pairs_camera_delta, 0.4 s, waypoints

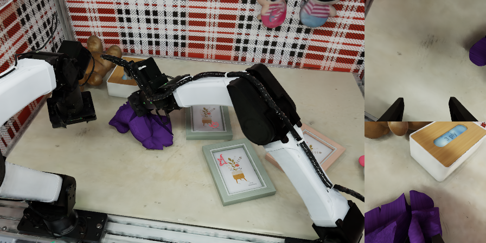R -131 -63 944, -41 0 91, 79 -49 36, 13. L -279 1 804, -17 43 89, 94 -21 29, 52. Camera 694, 0 -72 -70

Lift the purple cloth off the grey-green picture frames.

R: position x=-4 y=-7 z=+21 rotation rx=+2.1 ry=-0.4 rz=+1.1 grip=-13 | L: position x=-32 y=-7 z=-15 rotation rx=+2.2 ry=+0.8 rz=-0.2 grip=+1
